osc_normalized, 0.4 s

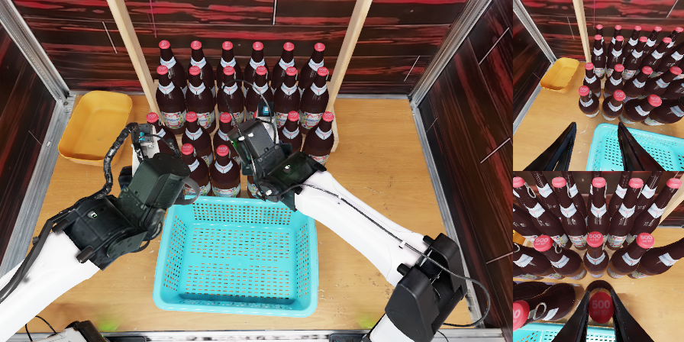R 404 -56 224, 75 0 -66, 2 -100 2, 29. L 317 156 289, 82 11 -56, 13 -99 -1, 56. Camera -7 -12 867, 48 -4 -88, -1 -100 3

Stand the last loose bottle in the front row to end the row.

[0.014, 0.014, -0.057, -0.006, -0.002, 0.003, 1.00, 0.000, 0.000, 0.000, 0.000, 0.000, 0.000, -0.20]
